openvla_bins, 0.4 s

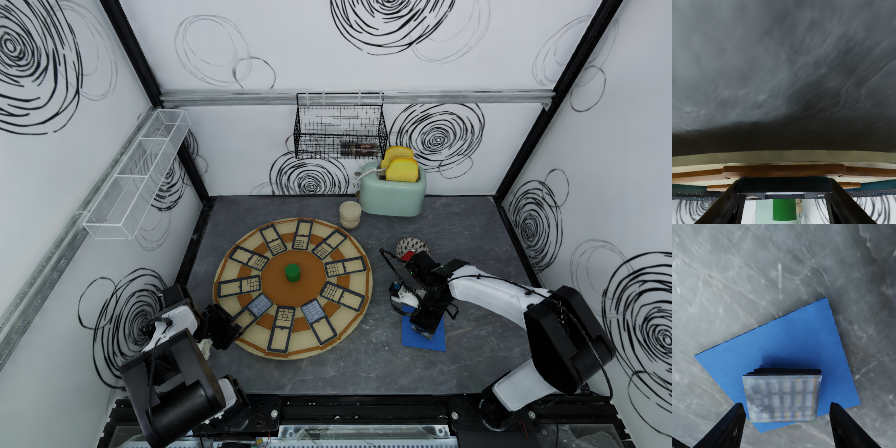R 246 267 864, -1 63 78, 54 -65 53, 62. L -283 284 863, 32 27 91, -74 -52 42, 54. Camera 885, 0 -64 -77

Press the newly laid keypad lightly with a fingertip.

128 128 128 127 129 128 169 129 129 129 128 128 128 115
